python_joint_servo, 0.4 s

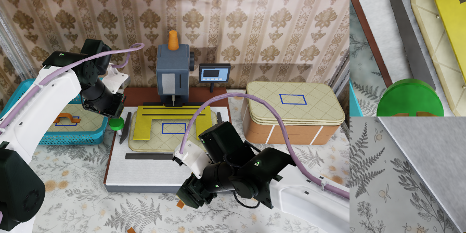R joints 37 91 66 -31 -13 -12, 289 -21 140, 28 52 -81, 83 -55 -7, 51. L joints -15 125 125 -68 3 8, 490 190 169, 34 -12 -93, -35 -94 0, 0. Camera 8 -4 704, 66 3 -75, 2 -100 -2
right.servo_j([0.650, 1.581, 1.147, -0.536, -0.233, -0.218])
right.gripper.move(0.051)
left.servo_j([-0.264, 2.187, 2.181, -1.195, 0.050, 0.147])
left.gripper.move(0.000)

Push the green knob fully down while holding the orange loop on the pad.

right.servo_j([0.712, 1.861, 1.515, -0.523, 0.229, 0.271])
right.gripper.move(0.041)
